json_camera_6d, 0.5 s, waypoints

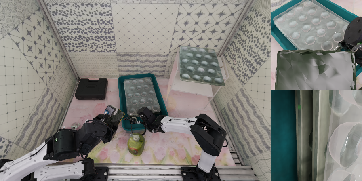R 68 168 918, -12 -9 99, -14 -98 -11, 33. L -103 133 613, 39 -30 87, 84 50 -21, 51. Camera 884, 0 -64 -77
{"right": {"position": [0.068, 0.168, 0.918], "rotation": [-0.983, 0.151, -0.105, -0.140, -0.984, -0.111], "gripper": 0.033}, "left": {"position": [-0.103, 0.133, 0.613], "rotation": [0.369, -0.814, -0.450, 0.842, 0.497, -0.209], "gripper": 0.051}}

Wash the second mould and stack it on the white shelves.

{"right": {"position": [0.069, 0.160, 0.918], "rotation": [-0.988, 0.128, -0.091, -0.116, -0.985, -0.132], "gripper": 0.034}, "left": {"position": [-0.102, 0.134, 0.614], "rotation": [0.369, -0.814, -0.449, 0.842, 0.497, -0.209], "gripper": 0.047}}
